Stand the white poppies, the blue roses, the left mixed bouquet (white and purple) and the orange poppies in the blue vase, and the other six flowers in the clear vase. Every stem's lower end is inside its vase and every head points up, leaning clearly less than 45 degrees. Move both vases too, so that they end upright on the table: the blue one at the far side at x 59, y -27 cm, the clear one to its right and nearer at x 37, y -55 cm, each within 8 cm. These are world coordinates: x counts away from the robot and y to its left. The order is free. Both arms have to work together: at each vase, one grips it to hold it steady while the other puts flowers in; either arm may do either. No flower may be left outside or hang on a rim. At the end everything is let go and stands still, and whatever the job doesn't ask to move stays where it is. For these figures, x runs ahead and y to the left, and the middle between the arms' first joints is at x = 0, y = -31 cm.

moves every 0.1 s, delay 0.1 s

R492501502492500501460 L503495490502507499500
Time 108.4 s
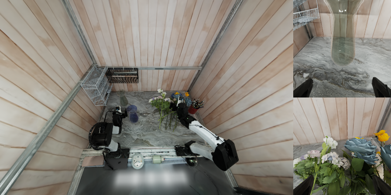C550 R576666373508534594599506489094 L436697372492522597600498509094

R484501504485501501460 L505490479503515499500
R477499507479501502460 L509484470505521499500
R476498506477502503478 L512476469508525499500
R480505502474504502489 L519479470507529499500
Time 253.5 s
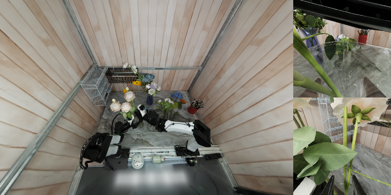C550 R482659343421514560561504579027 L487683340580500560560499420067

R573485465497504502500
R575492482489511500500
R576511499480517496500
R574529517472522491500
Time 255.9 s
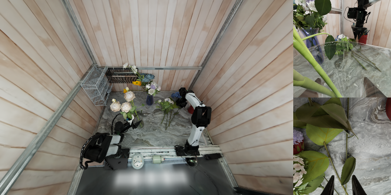C550 R594699381503600509579503439027 L487683340580500560560499420067

R501496487495500498500
R501496489496499498500
R501496493497499499500
R501496496
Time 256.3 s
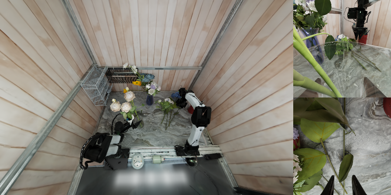C550 R594699378504600505579500439027 L487683340580500560560499420067

R501497498
hold
hold
hold
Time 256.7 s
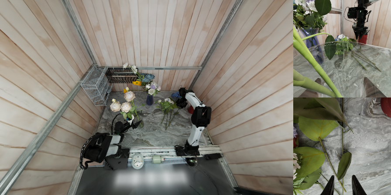C550 R594698377504600504579499439027 L487683340580500560560499420067

R501515501
R501530503
R501534503
R502539507
R502540510
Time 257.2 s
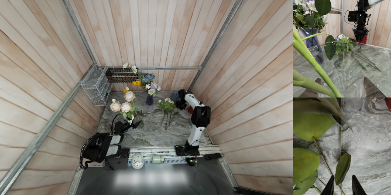C550 R594704376504600502579498439027 L487683340580500560560499420067

R502543509
R502536508
R502535507
R502533505
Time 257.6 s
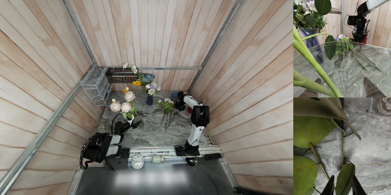C550 R594712377504600504579500439027 L487683340580500560560499420067

R502533503
R502532502
R502530501
R502528501
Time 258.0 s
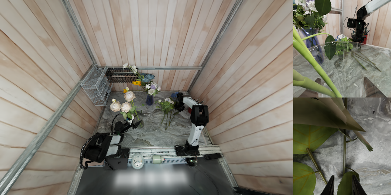C550 R593716379504600506579500439027 L487683340580500560560499420067

R502527500
R502527499
R502527498
R502525497
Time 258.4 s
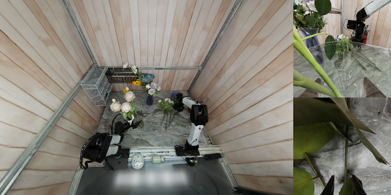C550 R593719379504600506580501439027 L487683340580500560560499420067

R503522498
R502519498
R502518497
R502518497497500500500
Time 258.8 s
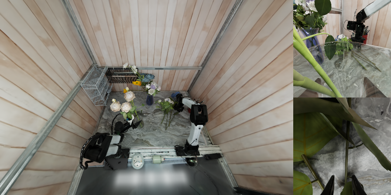C550 R593721379504600506580501439027 L487683340580500560560499420067

R502518497497500500500
R502516496497500500500
R502510497
R501503500
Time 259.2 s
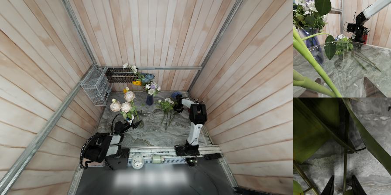C550 R594724379504600504580499440027 L487683340580500560560499420067

R501502500
R501502500
R501502500500500500473
R501502500500500500473
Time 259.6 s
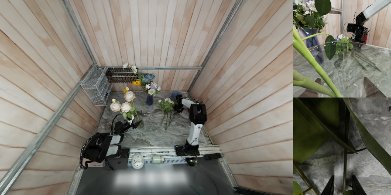C550 R594725379504600504580499440019 L487683340580500560560499420067

R501502499499500500490
R501502498
R501502498
R501502498
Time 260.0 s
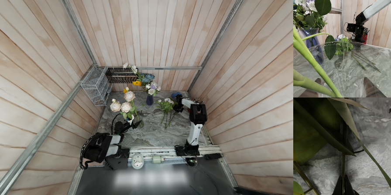C550 R594725379504600505580500440003 L487683340580500560560499420067

R501502498
R501502499
R501502499
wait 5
R497475496
R494449492
R488425489503498500497
R482405489508496501498
R476394489516492502498
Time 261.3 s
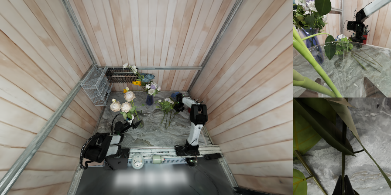C550 R594717377504600501580498441003 L487683340580500560560499420067

R470394488520489503498
R466401485522486505497
R464406485524483506498
R462408486526481507498
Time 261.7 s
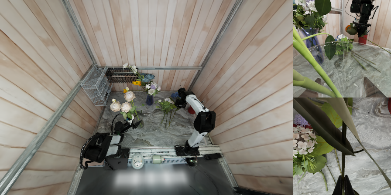C550 R586689373501598518586508450003 L487683340580500560560499420067

R460406487529479507498
R459404487531478507498
R459403486532477508498
R458403485532477508498
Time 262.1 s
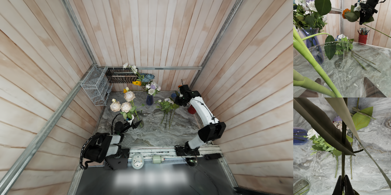C550 R575666370491591540593522471003 L487683340580500560560499420067

R457403484533476509498
R455404483534476509498
R454403481535475509498
R451401481537475510498
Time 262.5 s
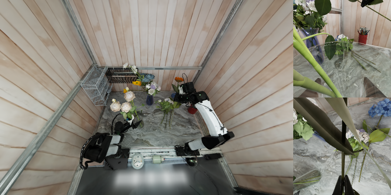C550 R563643366475578558595531499003 L487683340580500560560499420067

R450399480539475511498
R449401477539475512498
R448401474540475513498
R446402472540475513498
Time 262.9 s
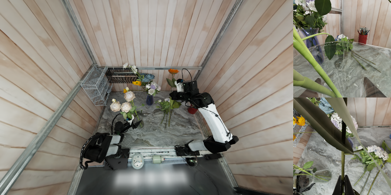C550 R548624362456559568590532530003 L487683340580500560560499420067

R446402470541475514498
R442404468541476515498
R439407468541477516498
R433419471537479515498
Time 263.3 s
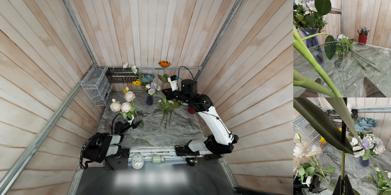C550 R528607355435536567576525560003 L487683340580500560560499420067

R429431478533483515498
R427454487525490513498
R429469492519495512498
R433478495515499513498
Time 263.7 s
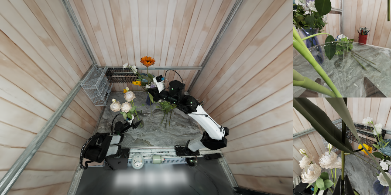C550 R502601350421520558561513578003 L487683340580500560560499420067

R437479497512501514498
R463468496511502514498
R487458495510502515497
R501454493507500515497
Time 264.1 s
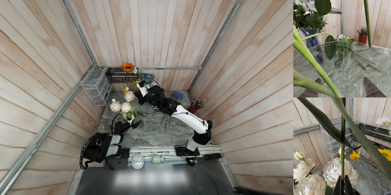C550 R482609351421519559561507579004 L487683340580500560560499420067

R504453491507499515497
R504453491507499515497
R504453491507499515497
R504454491506499515497
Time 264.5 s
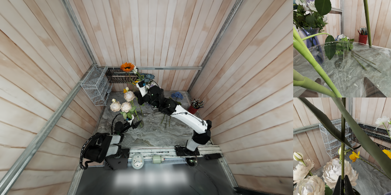C550 R481609352422518560561506579003 L487683340580500560560499420067

R504456491506499514497
R504461492505499513497
R504481495503499506497
R504498498
